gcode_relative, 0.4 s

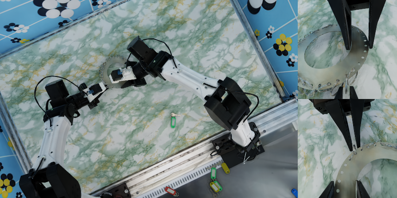R 417 33 55, -4 81 -59, 99 -3 -10, 27. L 431 111 42, 12 -84 -53, -99 -7 -11, 8. Camera 281 -23 815, 4 -2 -100, -42 -91 0

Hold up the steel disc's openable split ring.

T1 G91 G1 X0.0 Y0.0 Z0.0 A0.0 B0.0 C0.0 S0.0
T2 G91 G1 X0.2 Y-0.4 Z-0.1 A-0.1 B-0.2 C-0.1 S0.0
